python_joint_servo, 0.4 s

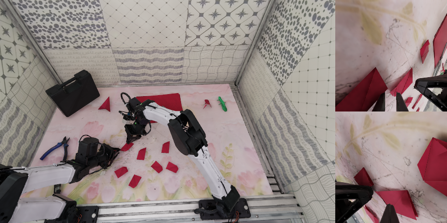R joints 42 140 115 -55 -38 16, 311 108 31, -31 56 -77, 36 -68 -64, 0. L joints -22 76 15 19 10 -79, 264 160 20, 59 -45 -67, 54 -40 74, 15. Camera -106 -68 794, 62 -3 -79, -5 -100 0
right.servo_j([0.733, 2.437, 2.008, -0.952, -0.657, 0.285])
right.gripper.move(0.000)
left.servo_j([-0.393, 1.333, 0.259, 0.324, 0.172, -1.386])
left.gripper.move(0.015)

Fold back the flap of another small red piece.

right.servo_j([0.739, 2.439, 2.000, -0.946, -0.655, 0.291])
left.servo_j([-0.397, 1.393, 0.257, 0.383, 0.171, -1.388])
left.gripper.move(0.016)
